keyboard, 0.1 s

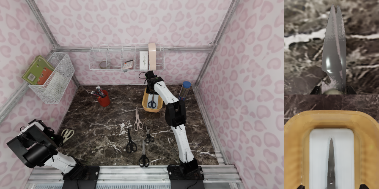R 86 769 665, 9 89 45, 98 0 -18, 56. L -555 842 273, 2 100 -2, -97 3 22, 27. Camera 885, -1 77 64, 100 1 0

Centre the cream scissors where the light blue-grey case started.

L> f4 x27
